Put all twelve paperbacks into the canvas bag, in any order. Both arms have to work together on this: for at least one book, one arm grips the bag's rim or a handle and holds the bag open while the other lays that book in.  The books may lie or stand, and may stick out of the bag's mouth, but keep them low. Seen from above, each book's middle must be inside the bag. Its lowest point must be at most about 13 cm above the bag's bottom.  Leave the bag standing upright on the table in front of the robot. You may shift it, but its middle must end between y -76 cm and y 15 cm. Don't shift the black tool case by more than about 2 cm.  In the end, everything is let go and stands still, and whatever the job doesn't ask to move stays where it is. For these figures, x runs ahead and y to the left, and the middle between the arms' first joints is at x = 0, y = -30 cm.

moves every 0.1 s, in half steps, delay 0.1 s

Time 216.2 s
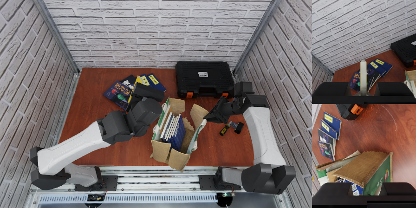C558 R558677341453582534567558454011 L485635344501527596593534489009

L528426455513490499492
L533444457506494493492
L540458458499500487492
L556480453486510473492
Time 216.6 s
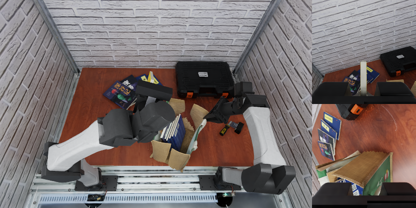C558 R558677341453582534567558454011 L497620335512524596598514484009

L571500449476520460492
L577516442467530456492
L584522438462536454492
L580520443462536458492
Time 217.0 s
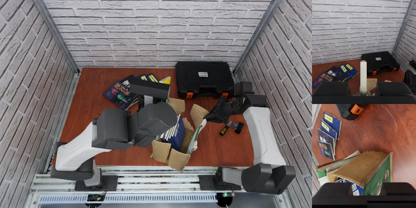C558 R558677341453582534567558454011 L508620326534534588594485470009

L572508446465532456492
L545502464476520467492
L522500481488510477492
L512498497496502486492
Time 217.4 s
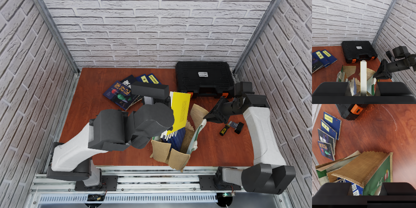C558 R558677341453582534567558454011 L513621319549540577586467462009

L509498505501498493492
L510496509503496497492
L510498509
L509498509
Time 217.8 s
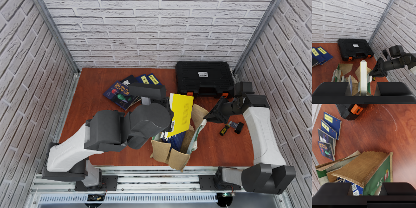C558 R558677341453582534567558454011 L513621318551539577585464462009

L509498509
L507498510
L507498510
L507500510
L505500506
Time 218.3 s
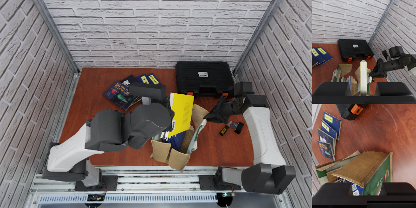C558 R558677341453582534567558454011 L514621319550539577586464463009

L502500504
hold
L496498502
hold
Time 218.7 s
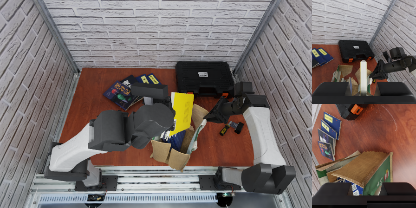C558 R558677341453582534567558454011 L515621320549538579586465463009

hold
hold
L508516494493508503492
L517534488488516508492
L528562490480520513492
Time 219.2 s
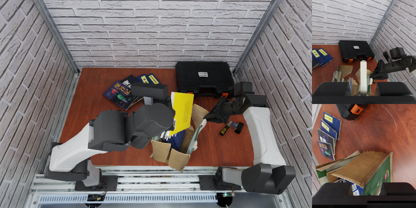C558 R558677341453582534567558454011 L515621319550539577586465462009

L538586496471522519492
L536588497471520519492
L541594499470518520492
L542602497468518521492
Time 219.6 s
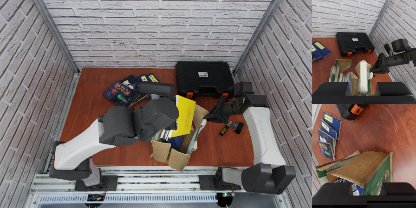C558 R558677341453582534567558454011 L520632322551551569586467461009

L541600499469516518492
L539606504467514519492
L540604506467512515492
L542596505468512512492
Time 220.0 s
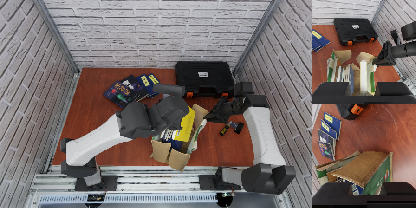C558 R558677341453582534567558454011 L524644324548563561587469462009

L540598506468512512492
L539598504467512510492
L532592503471510509492
L527594506472510510492
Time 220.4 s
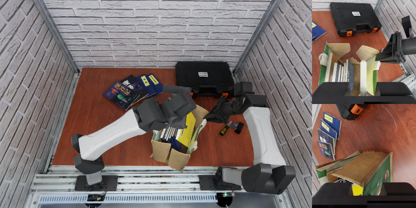C558 R558677341453582534567558454011 L530659328545573551588470464009

L526596508474510510492
L522580505477510508492
L514582507477510508492
L506576504480510509492
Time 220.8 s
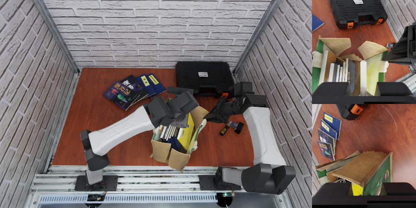C558 R558677341453582534567558454011 L532669332543578546589471465009

L501570502480508509492
L496566502483508510492
L494562501483506510492
L490558498484506509492
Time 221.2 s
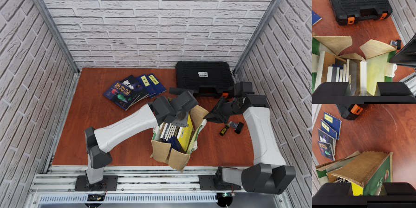C558 R558677341453582534567558454011 L532675335541580543590472466009

L489552494484506509492
L490548491484506509492
L492540488486506508492
L491542489486504508492
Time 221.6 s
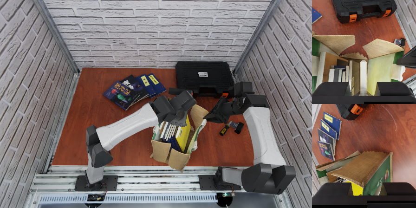C558 R558677341453582534567558454011 L532678336540582542590473466009

L488544488484504509492
L484546489485504511492
L484544489485504511492
L485540487485504511492
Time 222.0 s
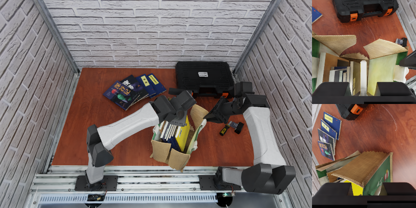C558 R558677341453582534567558454011 L531680337539582541591474466009

L489536485486504508492
L490534483486504508492
L490532483486504508492
L490532483486504508492
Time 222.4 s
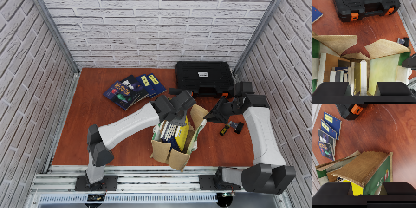C558 R558677341453582534567558454011 L531681337538583541591475466009

L488530483488502508492
L487522486490502507492
L489512490494502505492
L495500494
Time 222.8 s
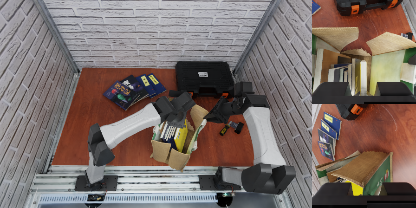C558 R558677341453582534567558454011 L530685336536586536591476466009

L497498497
hold
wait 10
L500498500500500500515
L500498500500500500515
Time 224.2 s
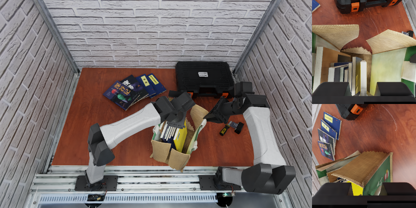C558 R558677341453582534567558454011 L530685335536586535591476466009

L493494499498500501514
L487492499
L482488499497500503500
L479482496497500503500
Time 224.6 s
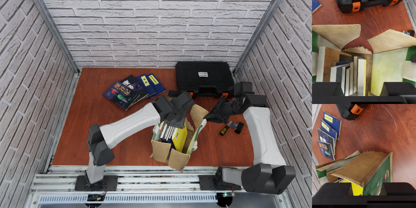C558 R558677341453582534567558454011 L528685336535587535591477467022

L474458490498500505500
L469440485
L461420487505502506500
L455414492509504511500
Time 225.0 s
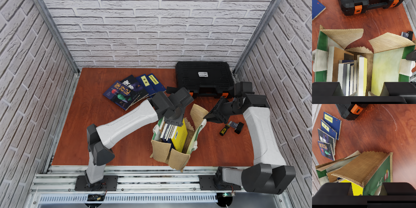C558 R558677341453582534567558454011 L526674335536586536591476466022

L429434527522506525500
L406458564533506540500
L376498599538504562500
L357516625544504574500
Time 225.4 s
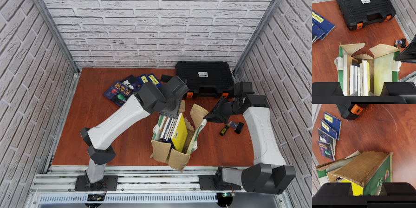C558 R558677341453582534567558454011 L512659344528581551592493460022

L354516633542504580500
L355510632541504582500
L378502624538504571500
L398510620536502561500
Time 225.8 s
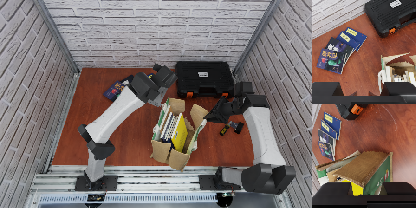C558 R558677341453582534567558454011 L493661361502577564588529462022

L430528599530502539510
L453534582531502521510
L467546569531504510505
L478556569533504505500
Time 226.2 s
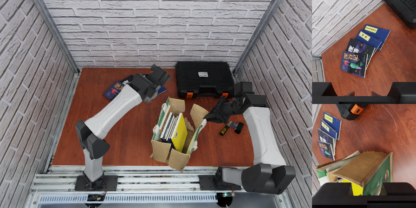C558 R558677341453582534567558454011 L480673373487571569578550463032

L472574574537502510500
L465588579539500513500
L457590576542496525500
L456578572548496533500
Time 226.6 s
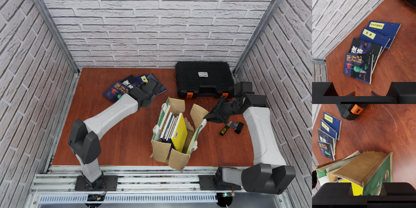C558 R558677341453582534567558454011 L473691379481564574572561466032

L463560560552496543500
L471554548550496548500
L478562538539498544500
L481572530530498539500
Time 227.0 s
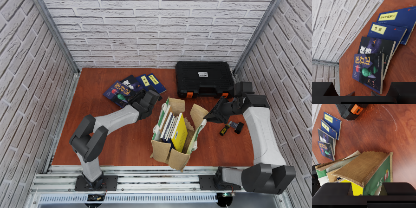C558 R558677341453582534567558454011 L465705386468542585553582479032

L485582524520500526500
L487588521512500517500
L486574513504500509500
L483562505501498506500
